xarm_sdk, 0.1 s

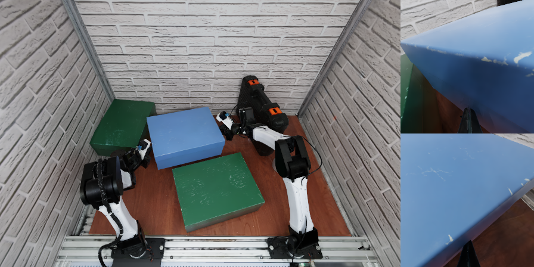R 535 -25 105, 29 85 -44, 94 -33 -1, 0. L 417 311 106, 86 -47 -20, -51 -82 -26, 0. Camera -121 73 883, 63 -1 -78, 0 -100 1
right.set_servo_cartesian([535.0, -25.1, 105.2, -179.1, -63.6, 69.8])
right.set_gripper_position(0)
left.set_servo_cartesian([416.7, 311.3, 105.7, -128.7, -70.9, -81.8])
left.set_gripper_position(0)

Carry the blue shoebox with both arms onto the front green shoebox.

right.set_servo_cartesian([501.7, -6.8, 181.0, -175.4, -66.9, 72.0])
left.set_servo_cartesian([407.1, 285.1, 174.5, -127.6, -72.1, -89.2])
